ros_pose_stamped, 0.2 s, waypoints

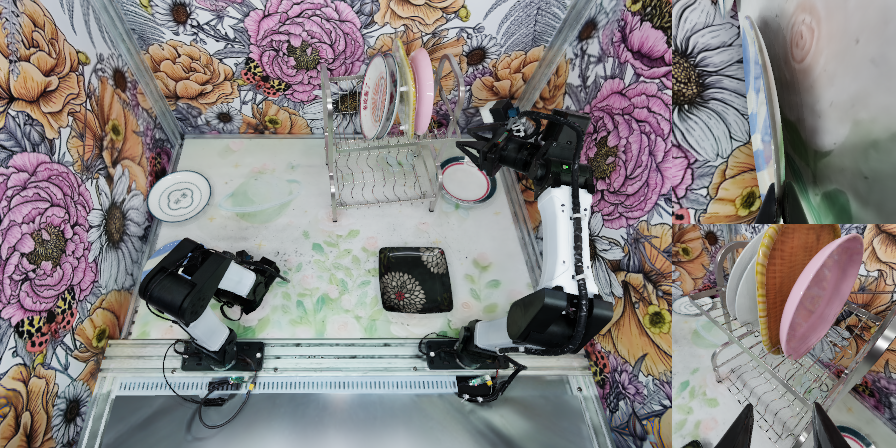R 384 -261 382, 67 68 -30, 74 -66 13, 40. L 190 382 27, 35 85 -40, -18 -36 -91, 5. Camera -153 30 951, 50 -1 -87, -1 -100 1
right_pose: {position: {x: 0.3843, y: -0.2607, z: 0.3816}, orientation: {x: -0.721, y: -0.364, z: -0.559, w: 0.189}}
right_gripper: {position: 0.0395}
left_pose: {position: {x: 0.1895, y: 0.3821, z: 0.0272}, orientation: {x: -0.820, y: 0.173, z: -0.100, w: 0.537}}
left_gripper: {position: 0.0052}

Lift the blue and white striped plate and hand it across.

right_pose: {position: {x: 0.3843, y: -0.2608, z: 0.3816}, orientation: {x: -0.721, y: -0.363, z: -0.560, w: 0.189}}
right_gripper: {position: 0.0403}
left_pose: {position: {x: 0.1925, y: 0.3809, z: 0.0302}, orientation: {x: -0.815, y: 0.170, z: -0.107, w: 0.544}}
left_gripper: {position: 0.0000}
